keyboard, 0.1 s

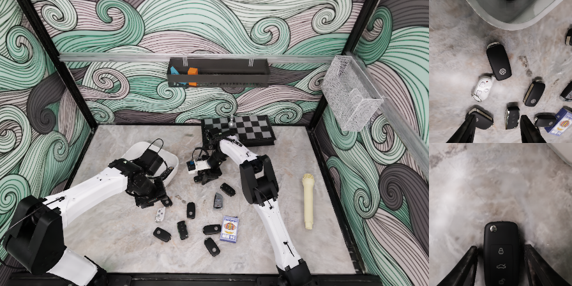R -51 872 543, -52 83 -21, -35 2 94, 49. L -199 784 392, 18 97 13, 91 -22 35, 48. Camera 887, 0 76 65, 100 0 0

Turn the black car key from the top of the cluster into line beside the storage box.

R> d1 r1 w1 i1 l1 x41 L> d2 f7 s14 k2 q6 j1
